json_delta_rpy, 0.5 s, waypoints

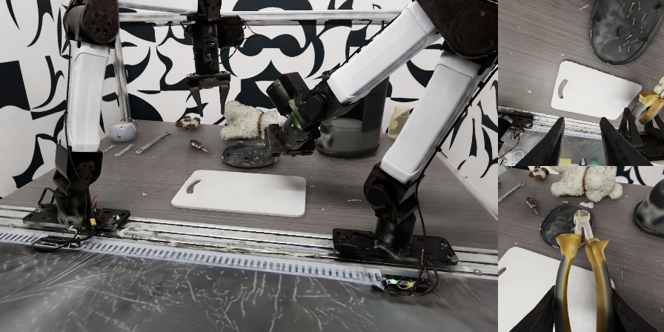R 246 -90 98, 73 27 -62, 33 -94 -2, 60. L 269 88 183, -3 -7 -100, 32 -95 5, 44. Camera -550 -138 393, 91 15 -39, 16 -99 0

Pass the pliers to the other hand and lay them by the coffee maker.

{"right": {"position": {"x": 42.7, "y": -152.0, "z": -31.3}, "rotation": {"roll": -2.2, "pitch": 2.5, "yaw": -17.8}, "grip": 0.21}, "left": {"position": {"x": 11.6, "y": 17.4, "z": -5.1}, "rotation": {"roll": 3.2, "pitch": -2.4, "yaw": 1.0}, "grip": 0.47}}
